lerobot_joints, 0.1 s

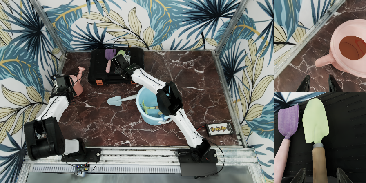R joints 44 145 132 -32 20 45, 509 106 108, 70 21 -68, -3 -95 -32, 49. L joints 11 77 43 -17 -23 -19, 319 435 116, 47 50 -73, 64 -76 -11, 31. Camera -141 -10 940, 50 2 -87, 1 -100 -2
{"right_j1.pos": 44.2, "right_j2.pos": 145.1, "right_j3.pos": 131.6, "right_j4.pos": -31.8, "right_j5.pos": 20.4, "right_j6.pos": 44.7, "right_grip.pos": 52, "left_j1.pos": 11.0, "left_j2.pos": 76.9, "left_j3.pos": 42.9, "left_j4.pos": -17.1, "left_j5.pos": -22.9, "left_j6.pos": -18.5, "left_grip.pos": 33}

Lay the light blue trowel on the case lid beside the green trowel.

{"right_j1.pos": 43.8, "right_j2.pos": 141.1, "right_j3.pos": 131.1, "right_j4.pos": -35.5, "right_j5.pos": 20.1, "right_j6.pos": 44.4, "right_grip.pos": 52, "left_j1.pos": 11.0, "left_j2.pos": 76.9, "left_j3.pos": 42.9, "left_j4.pos": -17.1, "left_j5.pos": -23.0, "left_j6.pos": -18.5, "left_grip.pos": 35}
